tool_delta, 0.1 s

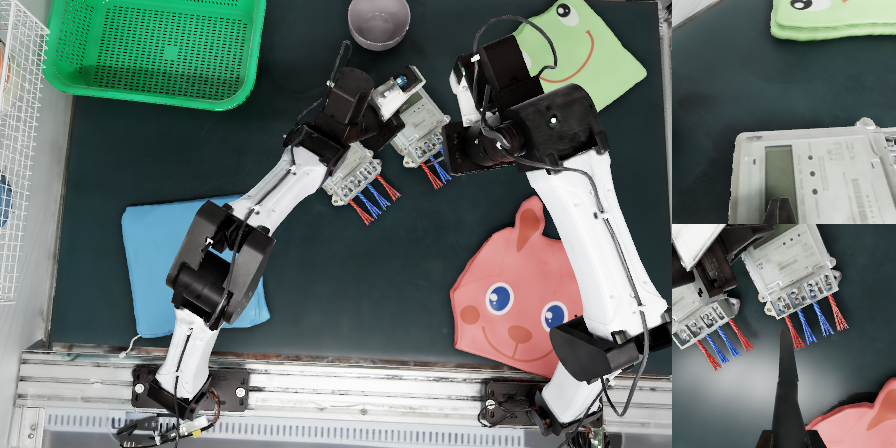R 180 716 203, -11 98 16, 98 8 19, 18. L 114 877 331, 69 57 45, 54 1 -84, 0. Camera 940, 0 99 13, 100 0 0

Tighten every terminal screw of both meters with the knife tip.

R502495484498503429482 L489502501499497499500
